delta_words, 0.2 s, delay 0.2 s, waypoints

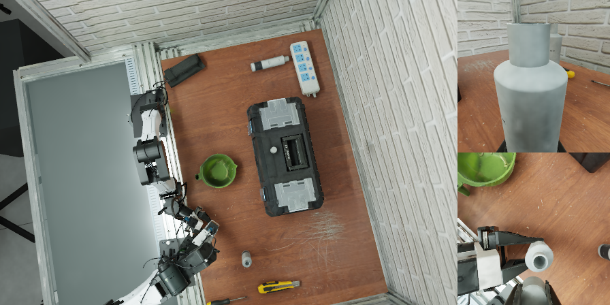R -87 1133 -139, 27 89 38, 82 0 -58, 20. L -70 1259 -123, 88 2 -48, -48 0 -88, 32. Camera 1332, -1 99 13, 100 1 0

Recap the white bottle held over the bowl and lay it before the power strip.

R right 5 down 2 away 4 cw 1 close 20 L right 0 tipaway 0 close 32
